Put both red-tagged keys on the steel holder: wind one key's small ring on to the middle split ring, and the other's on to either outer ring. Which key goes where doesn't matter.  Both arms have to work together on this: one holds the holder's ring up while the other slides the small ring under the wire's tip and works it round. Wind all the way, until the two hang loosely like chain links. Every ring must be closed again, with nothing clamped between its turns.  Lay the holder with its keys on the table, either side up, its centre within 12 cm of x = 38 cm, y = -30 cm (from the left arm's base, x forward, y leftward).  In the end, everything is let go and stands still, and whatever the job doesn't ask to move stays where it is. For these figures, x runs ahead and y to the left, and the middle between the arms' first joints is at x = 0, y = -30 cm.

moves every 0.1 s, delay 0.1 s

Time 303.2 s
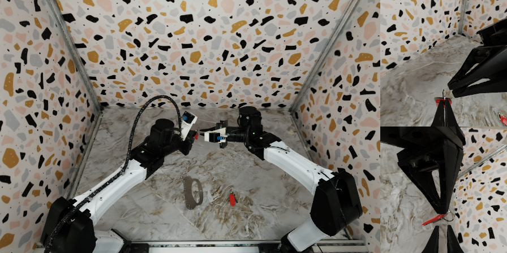C550 R512654373409529528499428569011 L507653371565536567572499430003

R500495500 L498505499
L499505499
L499504499
L499503499
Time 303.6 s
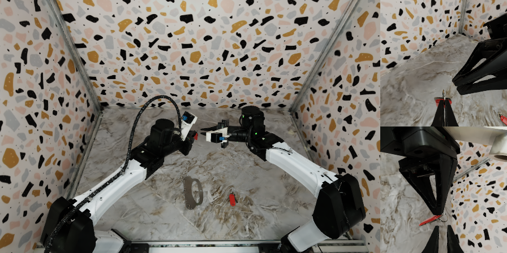C550 R512652373408527528499426567011 L507654371565536567572499431003

L499502499
L500502499
hold
hold
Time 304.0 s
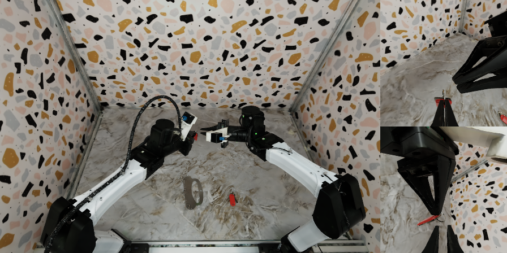C550 R512652373408527528499426567011 L507655371564537567572499431003

hold
hold
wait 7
R497521491492495493513 L492497493
R494541481485490486513 L483494487
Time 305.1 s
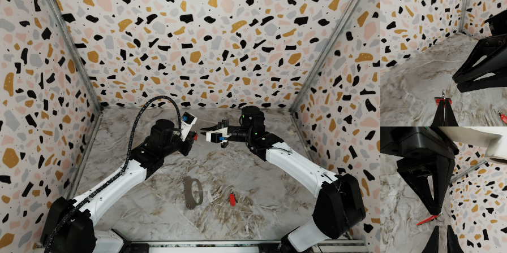C550 R512652372408528528498426567016 L506655371564537567572499431002

R492558473479485480508 L476491481
R490565467476482478500 L473490480
R490566461475479477500 L473493480
R492566457474479476500 L475499480498502502500
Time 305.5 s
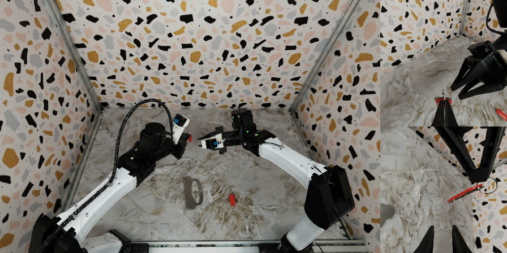C550 R509671367414549509475443579024 L498649364564534569574499432002

R493564455474479476500 L485504486498503503500
R495563453473479476500 L493507492498503503500
R497563453473479476500 L500509497497503503500
R498563454472480475500 L501510499497503503500
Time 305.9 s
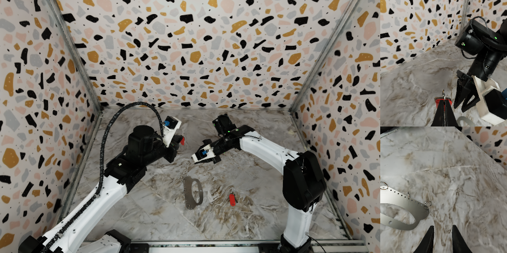C550 R505691357428566479449470581024 L494648360564535569574499432002

R497562456478485480500 L501508500498502502500
R494560458484490486500 L501506501499502502500
R499538468490494491500 L500505502
R501521480494497494500 L500505502
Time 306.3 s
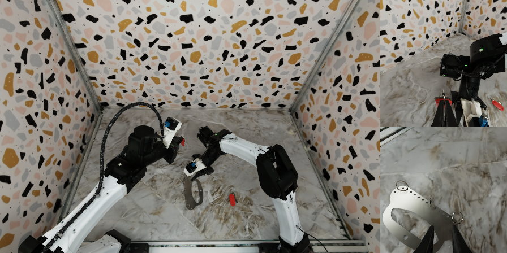C550 R502709346442571459436491576024 L494649360564536568573499431002

R503508492496499496500 L500503501
R504506493496500497500 L501501500
R506505493495500496500
R506506492495500496500
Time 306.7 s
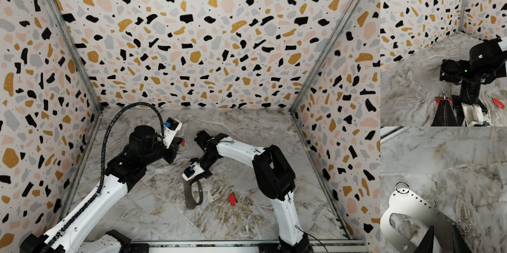C550 R501710346442571460435489576024 L494650360564537567572499431002

R506505492494500496500
R505505493495500496500
R504504495496500497500
R502501498
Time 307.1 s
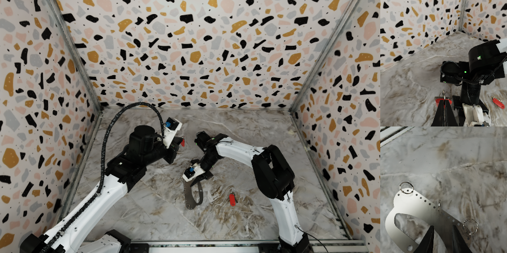C550 R502711344444571457435495576024 L494650360564537567572499431002

hold
R499498501
R498498501
R498498502
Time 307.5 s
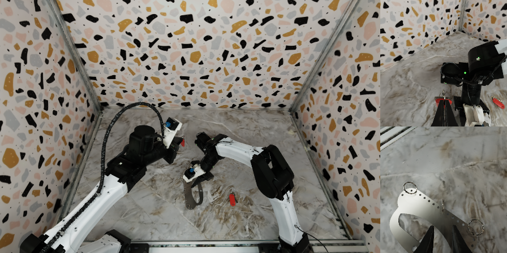C550 R503711344445571456435497576024 L494650360564537567572499431002

R498498502
R498498502
R499498502
hold
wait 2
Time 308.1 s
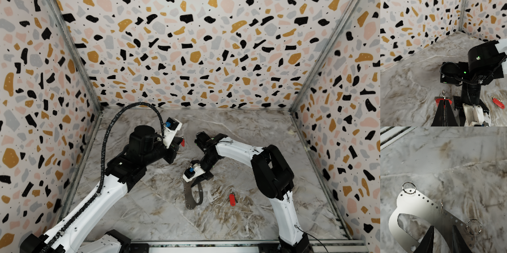C550 R502711344445571456435496576024 L494650360564537567572499431002

hold
R496502495500500500495
R492504492500499500495
R492505491500499500494
R492507490500500500495
R494510491
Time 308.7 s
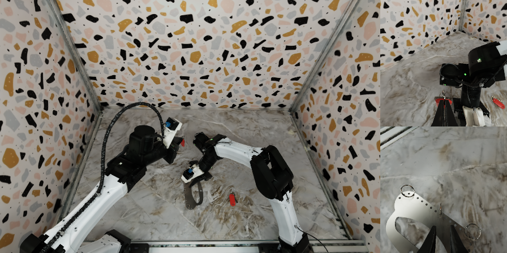C550 R500711343445571456434494575016 L494650360564537567572499431002

R495511492
R495508493
R495508493
R496510492
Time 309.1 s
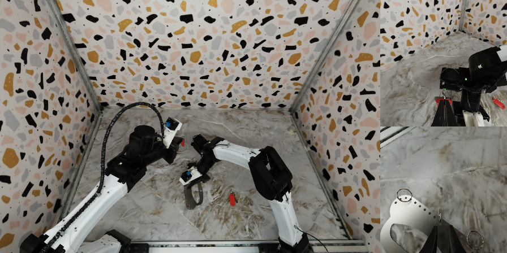C550 R498713342444571457434494575015 L494650360564537567572499431002

R496510492
R498509494
R499507495
R501508495
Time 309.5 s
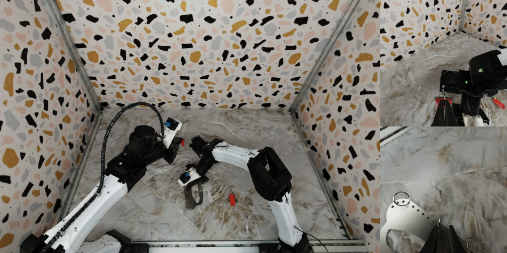C550 R497714341444571457435493575015 L494650360564537567572499431002

R501508495
R502508494
R501506495
R500503497
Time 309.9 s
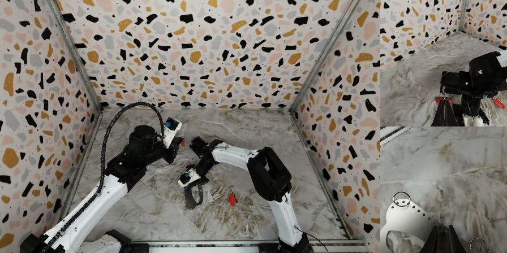C550 R498715340444571457435495576015 L494650360564537567572499431002

hold
hold
hold
hold
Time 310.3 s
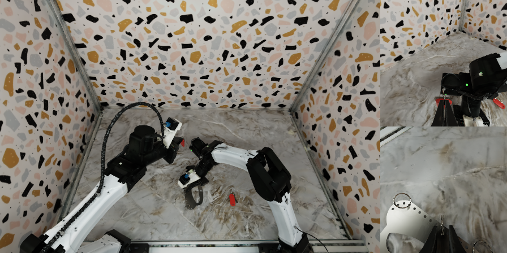C550 R497715340444571457435495576015 L494650360564537567572499431002

hold
R500502500500499500495
R500502499500499500495
R500502499500500500493
R500500499500500500495
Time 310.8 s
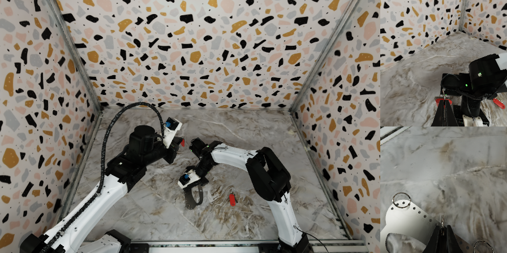C550 R498716340445571456435496576006 L494650360564537567572499431002

R500499499500499500495
hold
hold
hold
R500499500500500500504
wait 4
R502490500500503504490
R504480501499507507499
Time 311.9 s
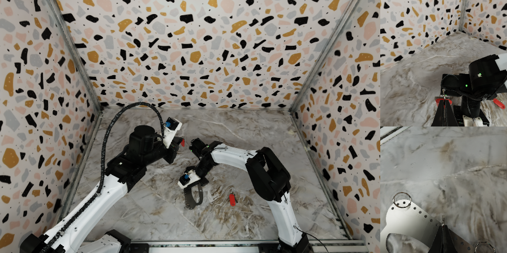C550 R498716340445571456435496576002 L494650360564537567572499431002

R506472502499510510499
R505463505499512512499
R503455512500515516499
R501451515500516520499
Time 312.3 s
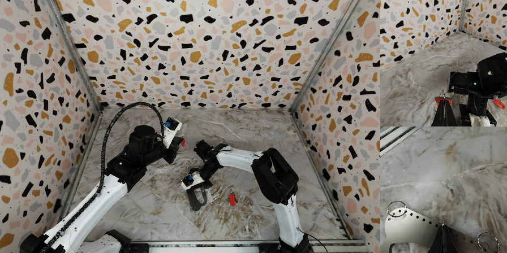C550 R502712338437567461444496583002 L494650360564537567572499431002

R503451515500517522499
R503452516500518523499
R503452517500518523499
R502450518501517524499
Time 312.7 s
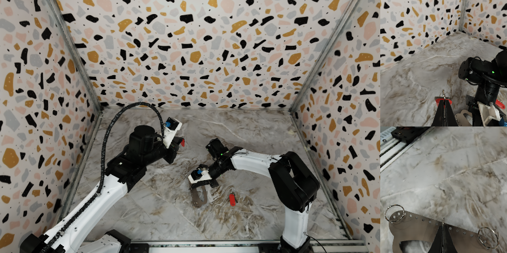C550 R506705340424558471459493591002 L494650360564537567572499431002

R502448519502517525499
R503447519502517525499
R501444522502519527499
R499441525503521529499
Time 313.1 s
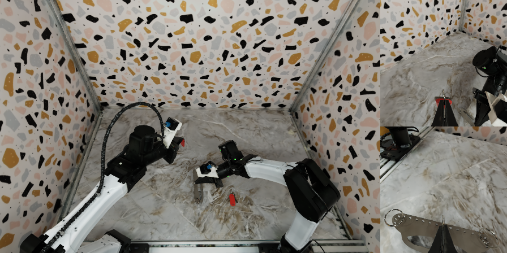C550 R509698343412546485479492598002 L494650360564537567572499431002

R498438528504522530499
R498434530505523531499
R499430533507525532499
R502427533508527532499
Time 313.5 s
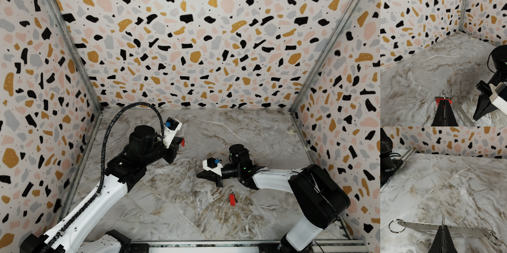C550 R509692348404528504503496600002 L494650360564537567572499431002

R504425533508528532499
R506424532508529532499
R507424529508528532499
R510426527508528532499
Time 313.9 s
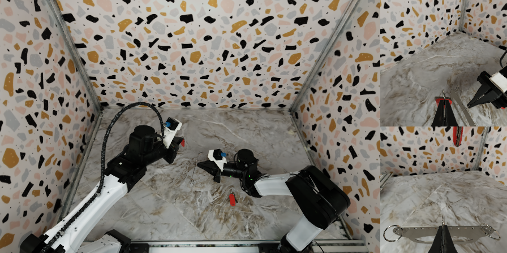C550 R510682356405510529529501596002 L494650360564537567572499431002

R513427527508529532499
R515429526507530532499
R517432525506530532499
R520434525505531532499
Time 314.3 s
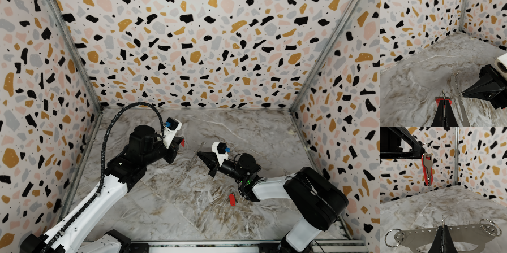C550 R510670363417491554554510584002 L494650360564537567572499431002

R520443520506524527499
R519450515508517522499
R517454510510511518499
R513457505510507515499
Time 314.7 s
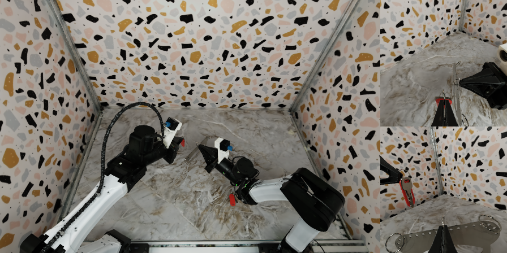C550 R512667367426486566564516575002 L494650360564537567572499431002

R511458502511505514499
R509458501511503513499
R508460499511502512499
R507467498509501510499
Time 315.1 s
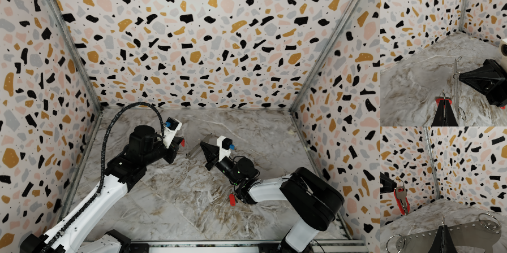C550 R513663368429480568566518573002 L494650360564537567572499431002

R506474497508501507499
R505480497506500505499
R503485497505500504499
R502489497503500502499
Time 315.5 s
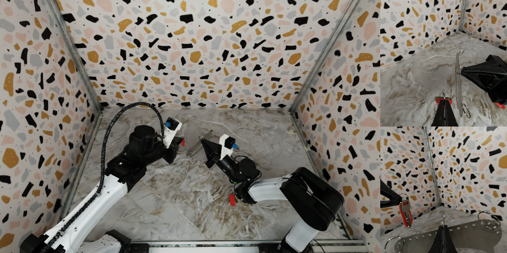C550 R514658368431474567565518574002 L494650360564537567572499431002

R501492498
R501496499
hold
R499503500
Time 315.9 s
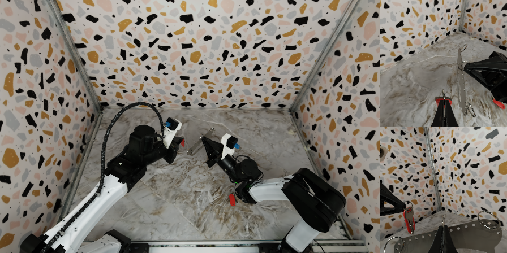C550 R514655367432471567565517574002 L494650360564537567572499431002

R499504500
R499504500
R499504501
R499504501
R499504501
R499504501
R499503500
R500503500
R500502500
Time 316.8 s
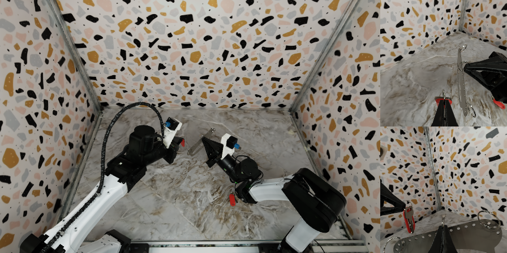C550 R514656367431472567565517574002 L494650360564537567572499431002

hold
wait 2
R499500501499499502499 L504502506501506502500
R497499503498499503499 L508504511502512503500
R496499504496498504499 L513504515504518505500
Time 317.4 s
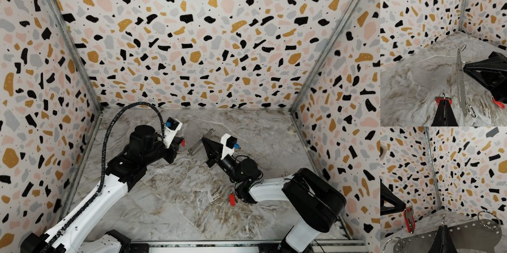C550 R514656367431472567565518574002 L495652362566539565571499429002

R494498505495498505499 L515501514506521506500
R494501506494497505499 L518498510508524506500
R494503507493497505499 L518497508508524505500
R495506506494498504499 L513499502505519504500
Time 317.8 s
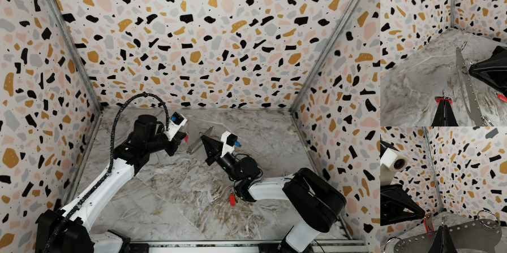C550 R513653368432470566563522575002 L499653369574539555558506418002

R494508506494498503499 L511503500503517504500
R494510506494498502499 L510504498502516504500
R495509507494498502499 L509504500502516504500
R495509506495499502499 L507506499501513504500
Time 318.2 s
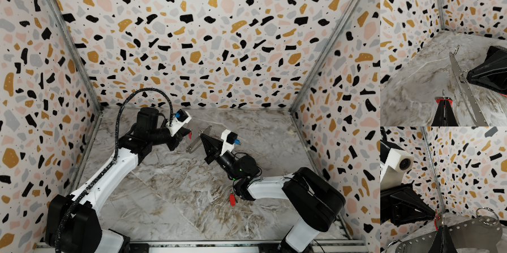C550 R512653369432469566561526575002 L502652372579539546546511412002

R495509506494498502499 L506507496499510503500
R494510506494498502499 L507507495499507502500
R494508507494498503499 L507507496498505501500
R494509506495498502499 L507506495498504501500
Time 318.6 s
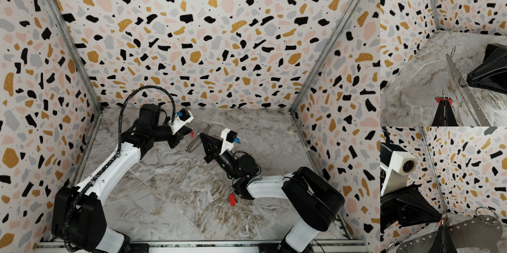C550 R512652370432469566559530575002 L503654373581541543542513410002

R495510505495499501499 L506505494498504501500
R496511504496499500499 L506502493499504501500
R497510504496500500499 L505502493499504501500
R497509503497500500499 L504502494499503500500
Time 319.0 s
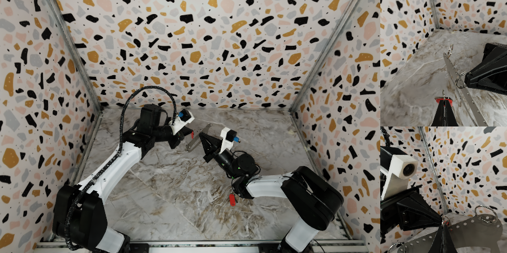C550 R511652370432469566559531575002 L504654373581541542541512410002

R497509503497500500499 L504502494499503500500
R497508503 L504502494499503500500
R498505502 L503502494499503500500
R498502500 L503502495499503500500
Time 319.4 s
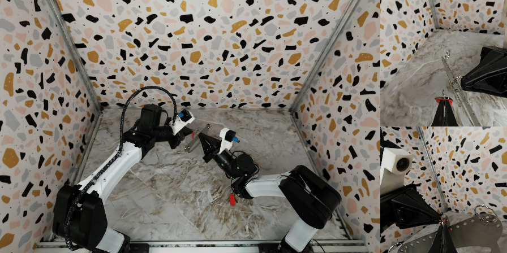C550 R511655371432472567559533574002 L504654373581541542540512409002

R499500500 L502502496
R499499499 L501502496
L501502497
L500502498
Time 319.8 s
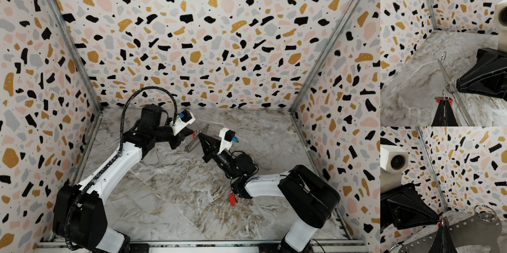C550 R511655371432472567559533574002 L505654372582541540538512409002

L500502499
hold
hold
hold
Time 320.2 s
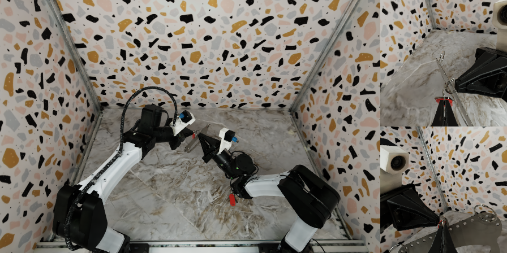C550 R511655371432472567559533574002 L505655372582541539538512408002

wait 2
L501501501
L502501501
L502501502
L502501502
L503500502
L503499502
L503499502
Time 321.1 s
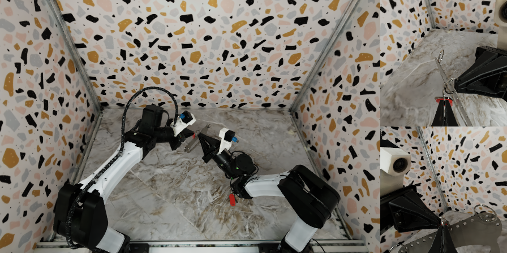C550 R510655371432472567559533574002 L505656372582542538538511408002

L502498503
L502498503
L501497503
L501497503
L501497503
L501497503
L501497502
L501497502
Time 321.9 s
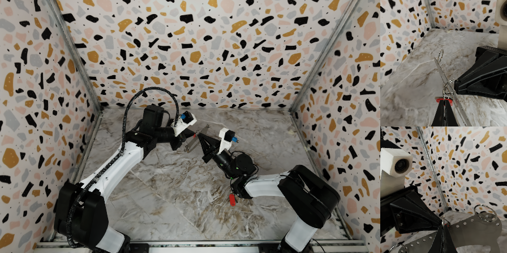C550 R510655371432471567559533574002 L506656372582542539538511408002

L500497502
L500498501
hold
hold
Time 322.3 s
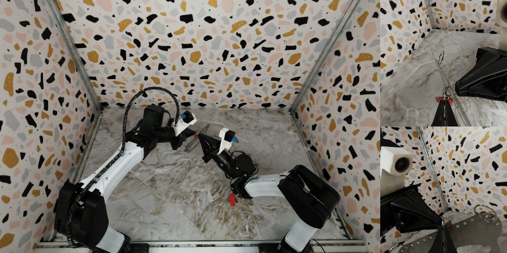C550 R511655371432471567559533574002 L506656372582541539538512408002

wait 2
L499499500
L499499499
L500499499
L500499498
L500499497
L501499497
L501500496
L501499495
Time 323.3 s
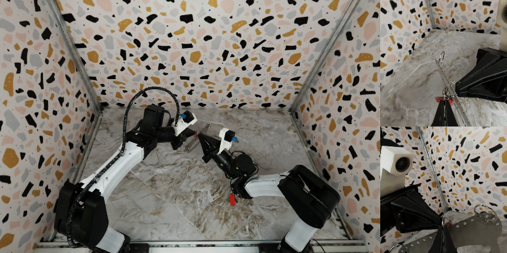C550 R511655371432471567559533574002 L506656372582542540539512408002

L501499495
L501500495
L501500495
L500500495
